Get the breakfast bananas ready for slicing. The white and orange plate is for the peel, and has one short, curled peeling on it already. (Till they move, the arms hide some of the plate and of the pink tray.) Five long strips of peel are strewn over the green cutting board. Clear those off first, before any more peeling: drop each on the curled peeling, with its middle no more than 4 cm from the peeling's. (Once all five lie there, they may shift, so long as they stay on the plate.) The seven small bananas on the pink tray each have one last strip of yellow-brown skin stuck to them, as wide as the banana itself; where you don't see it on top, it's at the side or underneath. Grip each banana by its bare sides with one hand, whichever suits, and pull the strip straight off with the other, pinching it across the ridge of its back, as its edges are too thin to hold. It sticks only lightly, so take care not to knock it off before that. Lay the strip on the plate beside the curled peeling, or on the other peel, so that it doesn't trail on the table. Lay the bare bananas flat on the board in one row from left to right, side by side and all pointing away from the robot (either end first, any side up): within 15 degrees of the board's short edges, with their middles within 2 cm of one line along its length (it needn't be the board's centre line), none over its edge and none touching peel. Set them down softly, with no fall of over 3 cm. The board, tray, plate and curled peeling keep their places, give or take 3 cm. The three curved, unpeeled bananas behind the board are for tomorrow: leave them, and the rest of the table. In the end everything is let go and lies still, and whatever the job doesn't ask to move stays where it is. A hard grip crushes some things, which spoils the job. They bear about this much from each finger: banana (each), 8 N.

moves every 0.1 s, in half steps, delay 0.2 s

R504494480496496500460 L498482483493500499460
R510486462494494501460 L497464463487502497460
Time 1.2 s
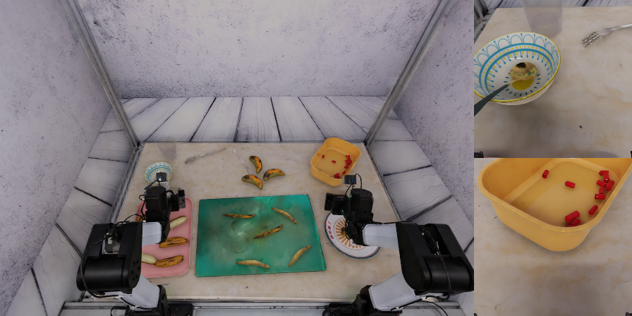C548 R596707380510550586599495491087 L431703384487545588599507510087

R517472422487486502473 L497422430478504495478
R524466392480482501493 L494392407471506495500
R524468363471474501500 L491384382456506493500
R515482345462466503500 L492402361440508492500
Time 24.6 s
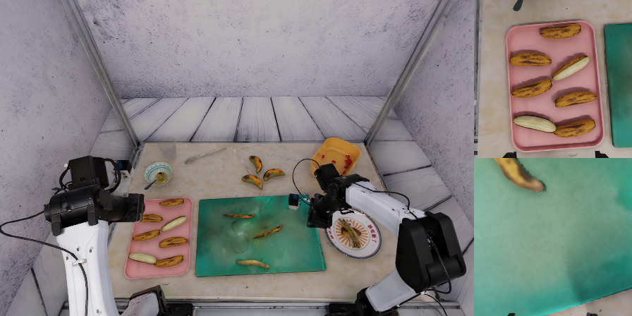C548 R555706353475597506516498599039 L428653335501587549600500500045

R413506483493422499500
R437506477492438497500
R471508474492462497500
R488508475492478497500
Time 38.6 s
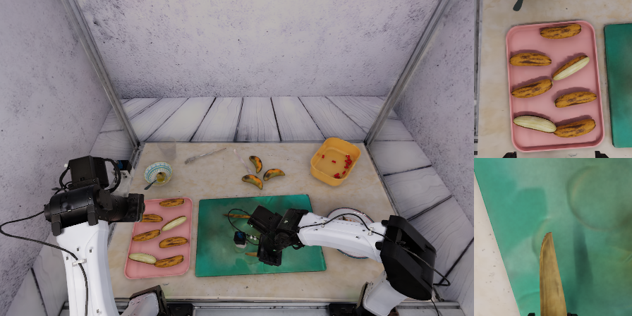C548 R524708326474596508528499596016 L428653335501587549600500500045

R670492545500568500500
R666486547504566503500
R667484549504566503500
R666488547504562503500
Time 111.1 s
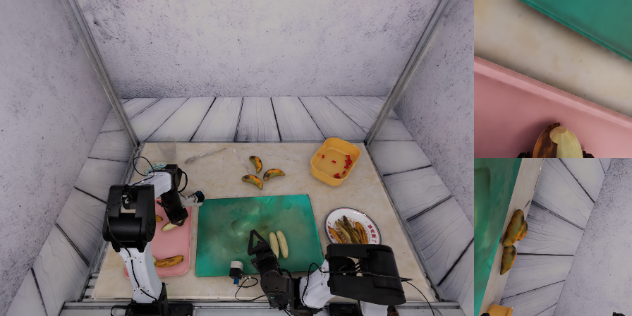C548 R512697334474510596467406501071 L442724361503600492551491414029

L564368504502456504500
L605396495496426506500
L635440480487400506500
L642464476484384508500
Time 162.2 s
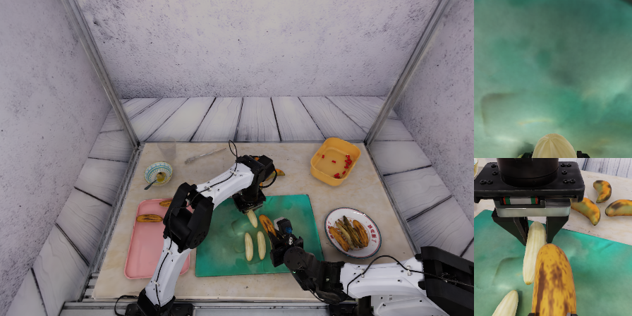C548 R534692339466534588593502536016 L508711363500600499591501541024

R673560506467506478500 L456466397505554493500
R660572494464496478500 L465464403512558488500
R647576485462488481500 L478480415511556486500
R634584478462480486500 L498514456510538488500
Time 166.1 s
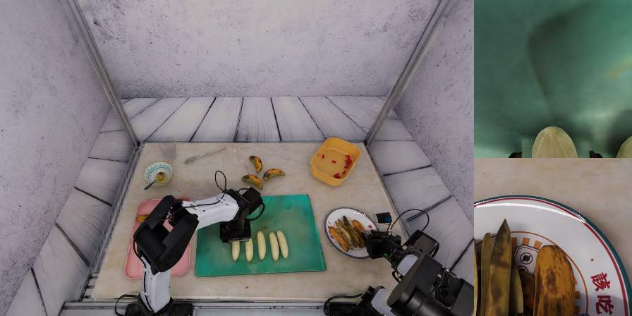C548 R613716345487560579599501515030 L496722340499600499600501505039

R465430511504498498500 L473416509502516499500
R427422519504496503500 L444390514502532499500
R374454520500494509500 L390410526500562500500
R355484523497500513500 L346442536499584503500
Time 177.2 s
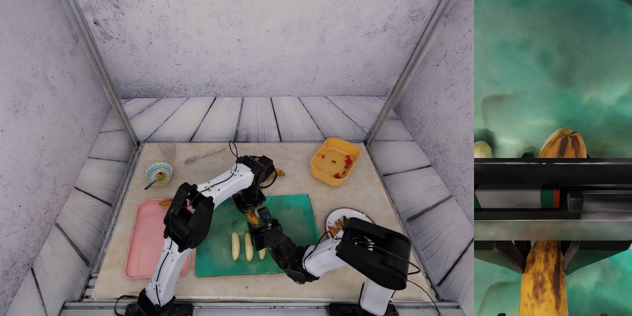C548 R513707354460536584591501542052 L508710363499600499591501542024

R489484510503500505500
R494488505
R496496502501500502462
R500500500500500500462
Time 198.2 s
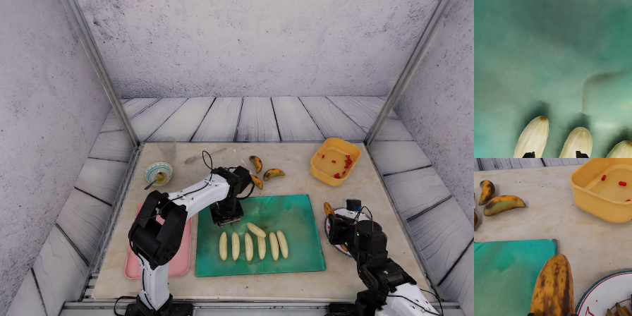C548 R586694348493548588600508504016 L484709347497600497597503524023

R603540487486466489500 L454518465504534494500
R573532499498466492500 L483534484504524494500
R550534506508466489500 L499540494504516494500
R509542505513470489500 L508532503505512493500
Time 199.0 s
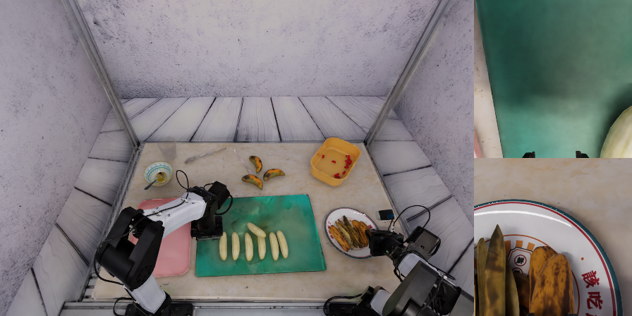C548 R614715345490563577599502511016 L473717340498600500600502507023

R486500498505494502500 L506512499500504496500
R481506494501494506500 L504504496500504496500
R480506492499496507500 L504502494
R482506491499496507500 L502502490496504497500
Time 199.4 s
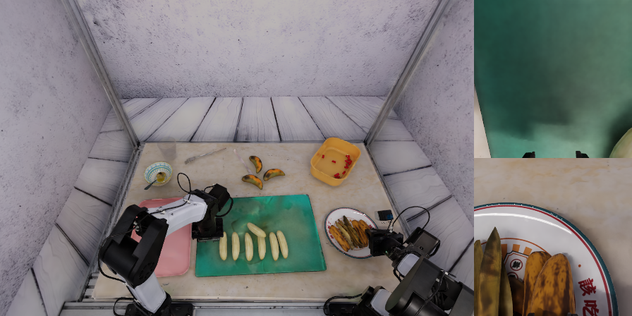C548 R615714346491560580599498513016 L474720341499600501600501507023

R488506493499498507500 L502502490496504497500
R491504495 L502500490
R496500497 L503500492
R497500499 L504498496
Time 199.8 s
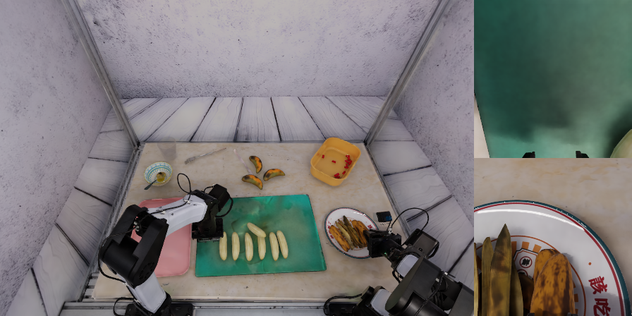C548 R613714345488559579599500515016 L473720340499600500600501506023

L503498496
L502498499
hold
hold
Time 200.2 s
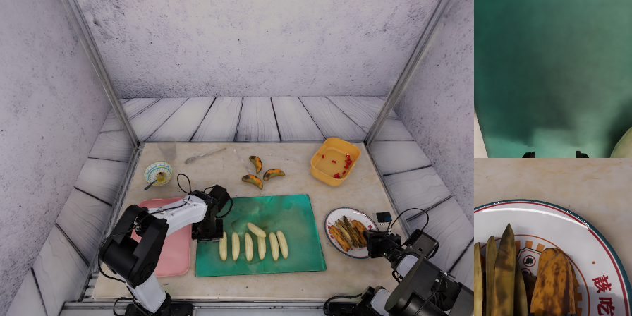C548 R612714345487560579599501515016 L474720340500600499600500505023

hold
R500500500499500498514 L500476500
R500500500499500498514 L500456500
R502476499499500498508 L513418505500492500500
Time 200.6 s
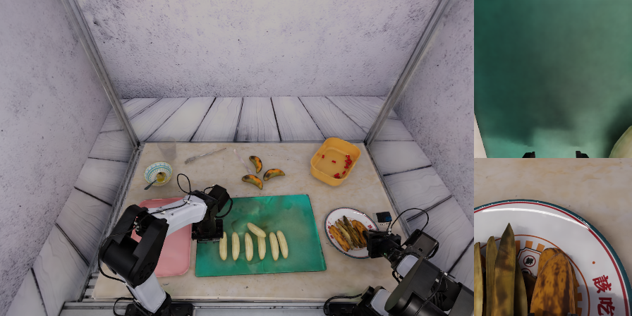C548 R612714345487560579599501515022 L474720339500600499600500505023

R503454496 L530388512502484499500
R498414474492496497500 L577400520502454499500
R494388452485492496500 L611430516498426501500
R479392412470486499500 L635462511493404504500
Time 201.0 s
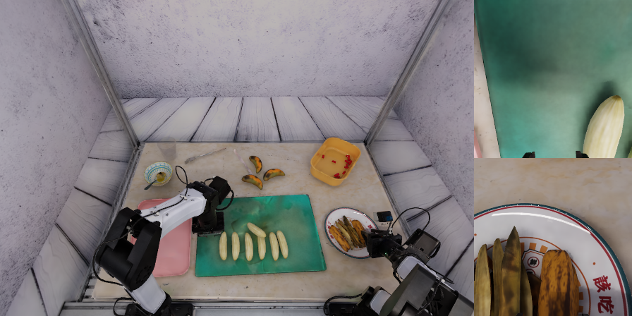C548 R612708344488559580599499515029 L478706344502600503599497512023

R455416382457480503500 L640486513487388506500
R440456384456478511511 L628490515489386505519
R434476399460478513511 L618486517491390504519
R444496432470480512505 L585488509492408506510
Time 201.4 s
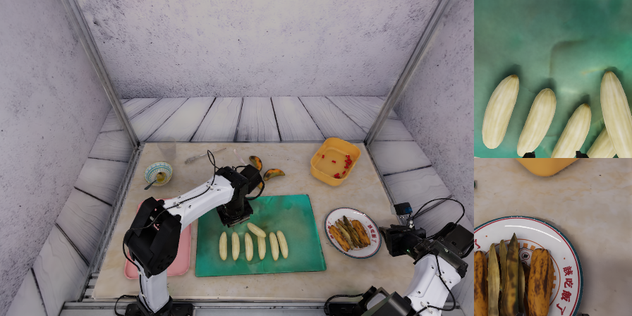C548 R615688333492567574598493517035 L503701349503600502586496551031

R462500459480486510500 L561494501492424506500
R478502478488490504500 L526504489491450509500
R489500487494494501500 L505508484491468509500
R498496492 L497510486493482508500
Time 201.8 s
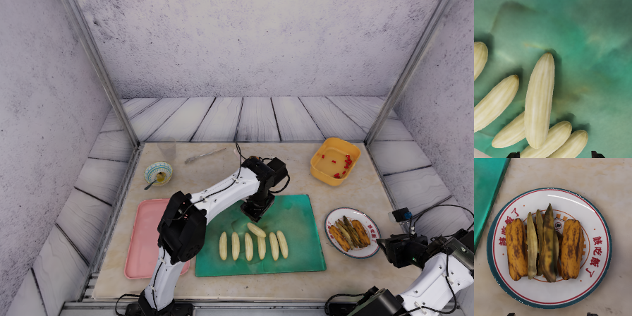C548 R608687325483573566597500525040 L517698352504600502561496579041

R502496495 L498510487495490507500
R503494496 L502510490495494507500
R501496497 L503510492496496506500
L503508492496498506500
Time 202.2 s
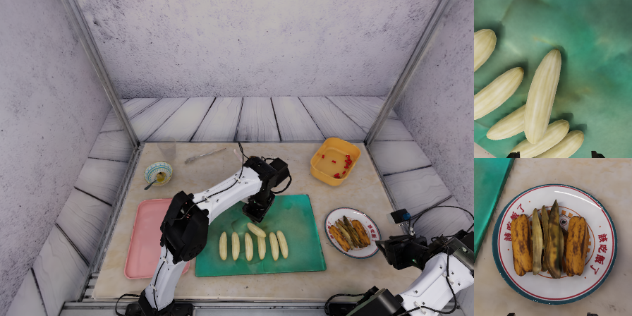C548 R608687325483574565596499526040 L516698351502600501556498583041

L500506496
hold
hold
hold
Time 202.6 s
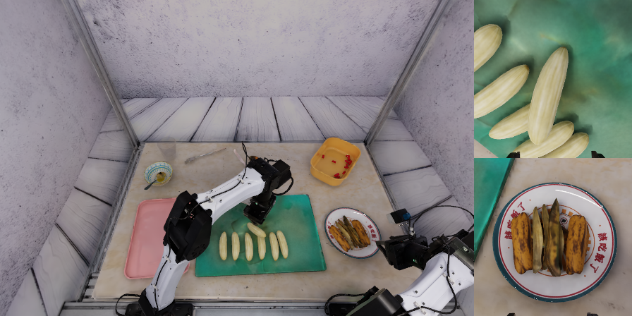C548 R608686324483575564596499527040 L516699350500600499555501584041

hold
hold
L498510501496510493500
L497518499491522487500
L500528496484534481500
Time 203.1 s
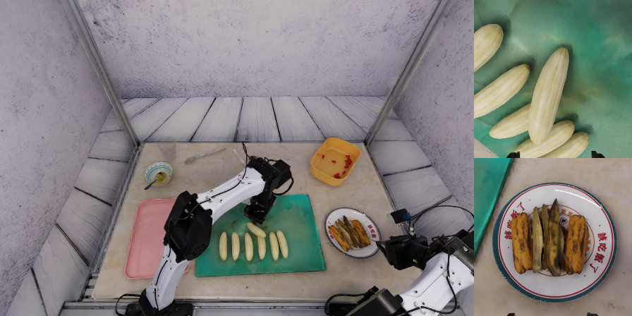C548 R608686324483575564596499527040 L516699350500600499555501583041

L501528497482542473500
L504530500484542472500
L509538496484540472500
L514538493491530478500
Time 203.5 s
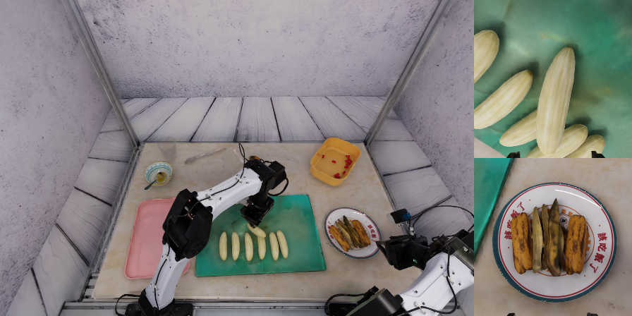C548 R608686324483575564596499526040 L515704349505599489567505574041

L516540492496520482500
L514544493498512487500
L516540496499508489500
L514536497499506489500
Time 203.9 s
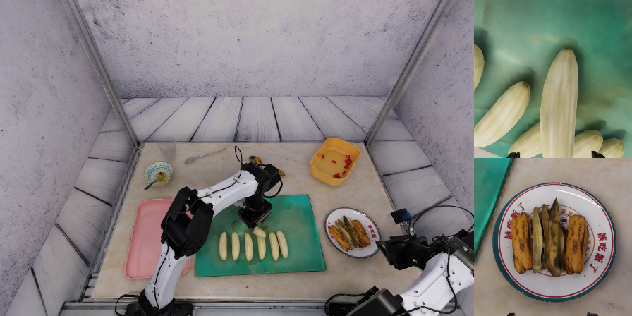C548 R608686324483575564596499526040 L515710347509598484575504566041

L513536496500506491500
L509536491499504494500
L509534491499504494500
L508524494499504494500
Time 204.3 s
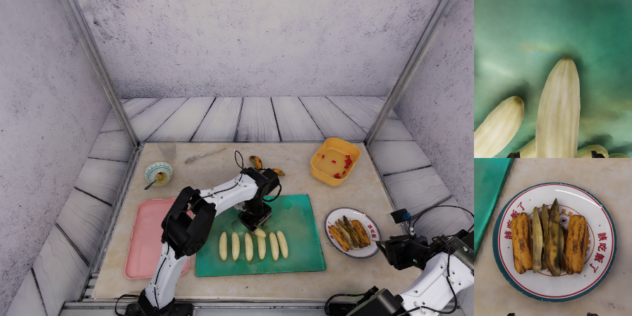C548 R608686324483575564596499526040 L515714347510598484575503566041

L509516496499504494500
L509510496499504494500
L508508494499504494500
L505510493499504494500
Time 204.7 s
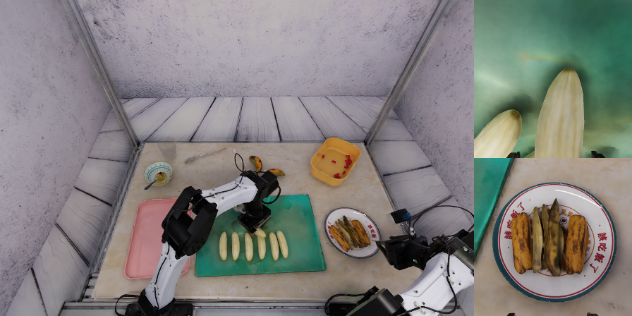C548 R608686324483575564596499526040 L515716347511598485575502566041

L505508493499504494500
L506504495
L507498501
L505496502501502497482
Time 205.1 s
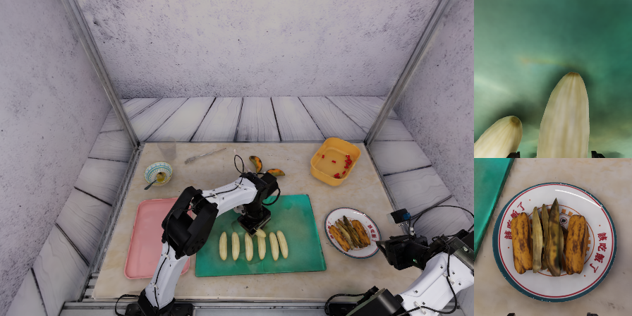C548 R608686324483575564596499526040 L515718346512598484576502565041

L502496499500500500482
L499496498500500500490
L500496500
hold
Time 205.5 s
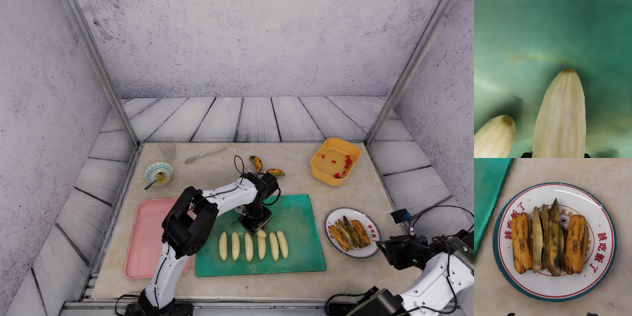C548 R608686324483575564596499526040 L516718347513598484576501565024

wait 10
L500474500
L500450500
L487424497504506500500
L474406493510512502500
L425426475521532507500
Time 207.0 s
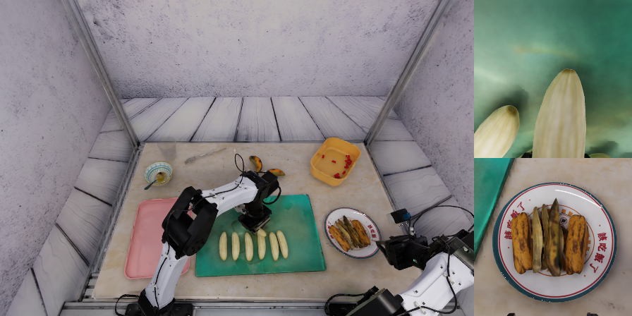C548 R608686324483575564596499526040 L516714347512598483577501564024

L384456464535550512500
L348490455543562519500
L344508466550570520500
L359512485557574516500
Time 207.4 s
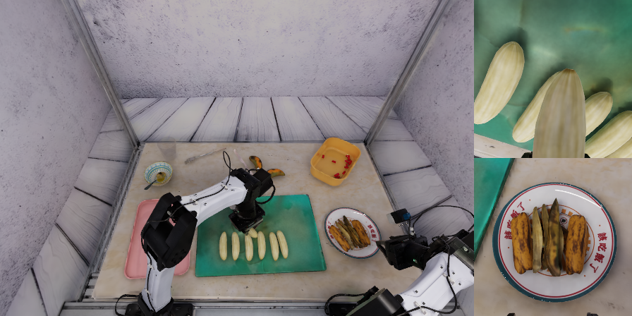C548 R608686324483575564596499526040 L501705337506599490587499549024

L364512496561574515500
L399526512553560512500
L434542524543544510500
L474554537529528505500
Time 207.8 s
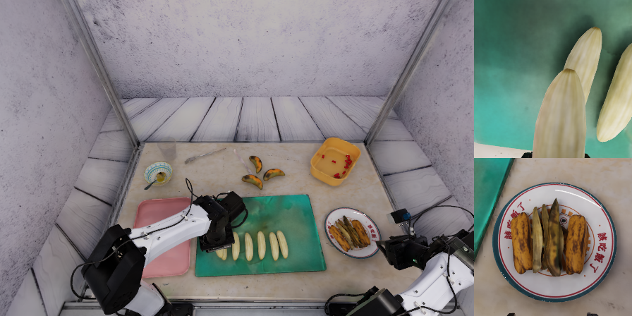C548 R608686324483575564596499526040 L477707327499599511599499515024

L493558539521514503500
L503546538520506499500
L507544537515502499500
L503542530513500500500
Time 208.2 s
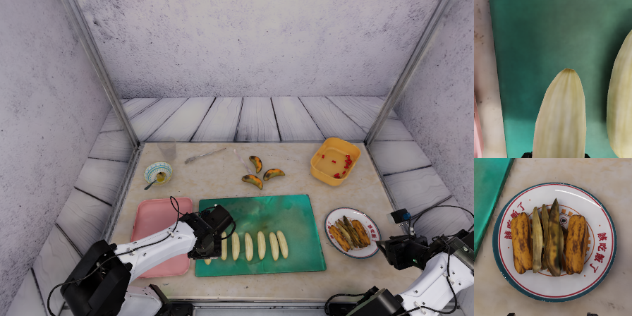C548 R608686324483575564596499526040 L473716328499598518600501503024

L503540528513498498500
L501528524511498499500
L501518524511498499500
L501508524511498499500
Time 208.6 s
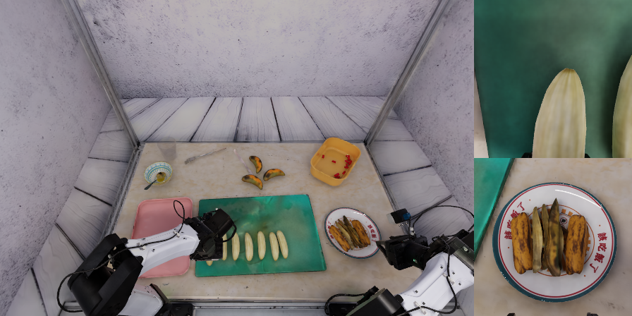C548 R608686324483575564596499526040 L474721329499598519600500502024

L497508521510498502500
L493508517508498503500
L493508517508498503500
L493508512505498502500
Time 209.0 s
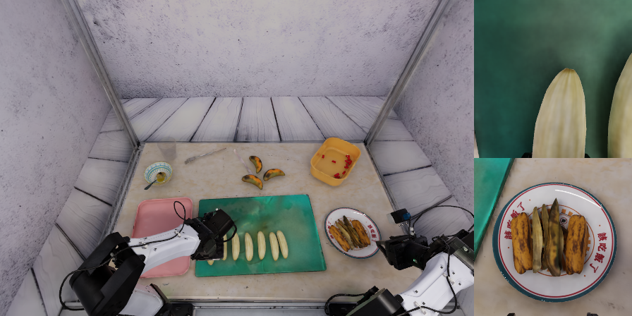C548 R608686324483575564596499526040 L475721330500598521600499502024

L495504509
L499502507
hold
hold
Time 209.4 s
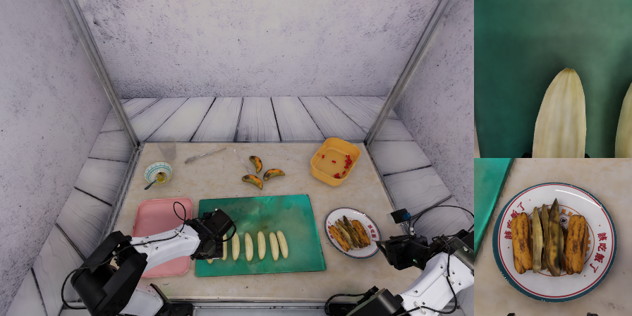C548 R608686324483575564596499526040 L474722332499597523600500503024

hold
hold
hold
L499500498500500500512
L499500498500500500512
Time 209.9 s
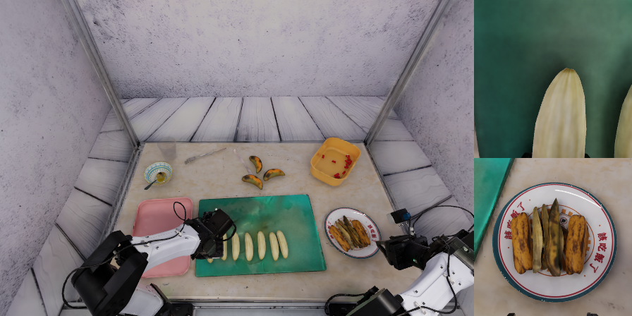C548 R608686324483575564596499526040 L474722332499597524600500503024

L499500498500500500507
hold
hold
hold
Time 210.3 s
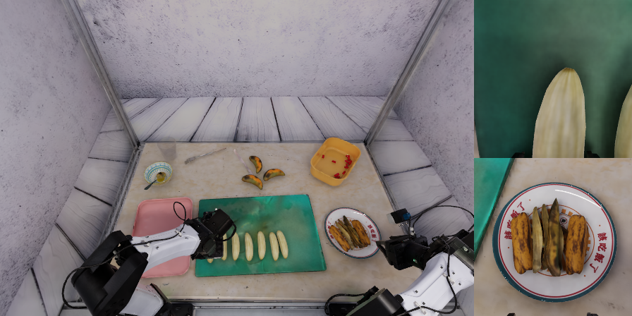C548 R608686324483575564596499526040 L474723332499597523600500503035

L499476498
L501454497
L506406495501500497500
L513368496504500494500
L527340487506498486500
L531336471505498479500
L535340458504496476500
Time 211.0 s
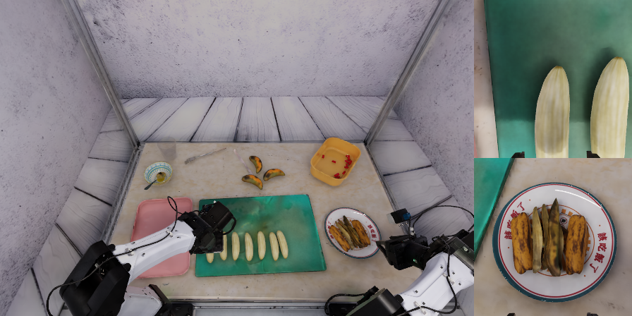C548 R608686324483575564596499526040 L476705334504596529600495503035

L539344456502496472500
L539352458500496473500
L539360461500494473500
L530392465498494479500
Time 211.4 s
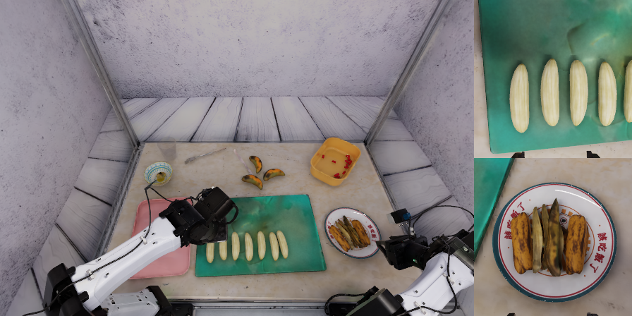C548 R608686324483575564596499526040 L484678331518592536598481501035

L521418470496496482500
L508460476493496490500
L505482482493498495500
L505494484494500496500
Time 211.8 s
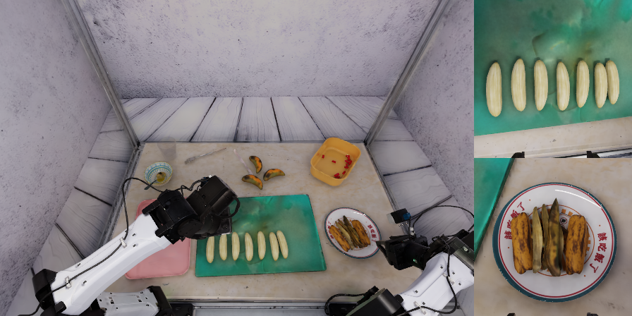C548 R608686324483575564596499526040 L488663328526588539596471502035

L509494487494500496500
L510494488496500496500
L511492490496500496500
L510492493497500495500
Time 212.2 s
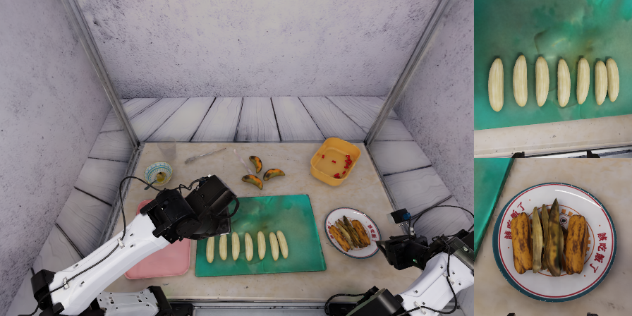C548 R608686324483575564596499526040 L487663327525589538596472504035

L507492496
L504496498
hold
hold
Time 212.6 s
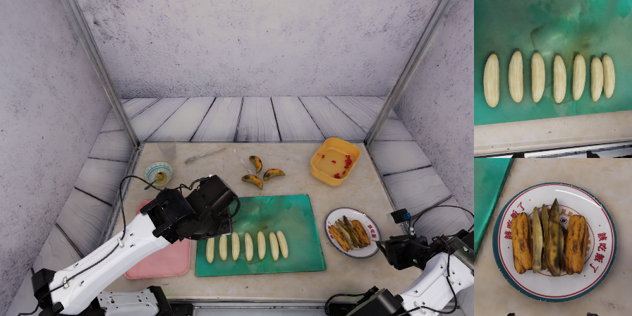C548 R608686324483575564596499526040 L488662327527589537595470504035

hold
hold
hold
hold
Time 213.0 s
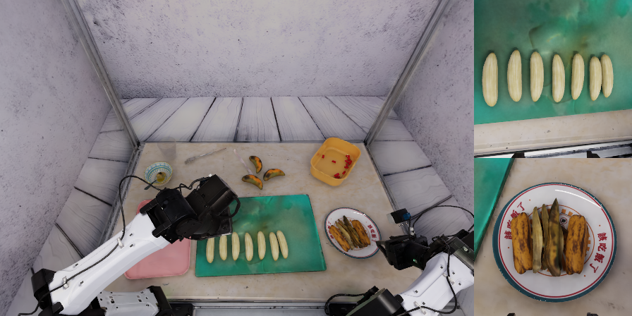C548 R608686324483575564596499526040 L488662326527589537595470504035

hold
hold
hold
hold
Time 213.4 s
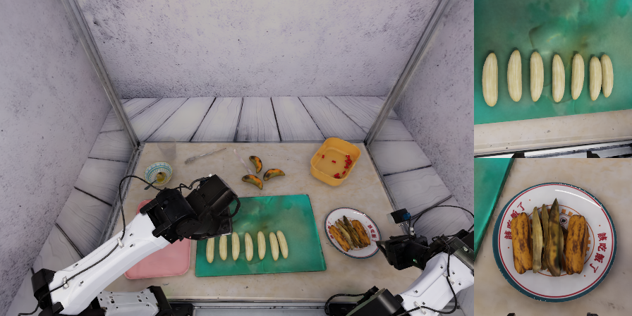C548 R608686324483575564596499526040 L488662326527589537595470504035

hold
hold
hold
hold
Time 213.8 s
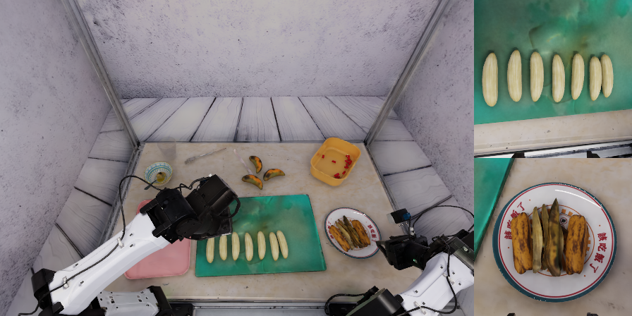C548 R608686324483575564596499526040 L488662326527589537595470504035

done
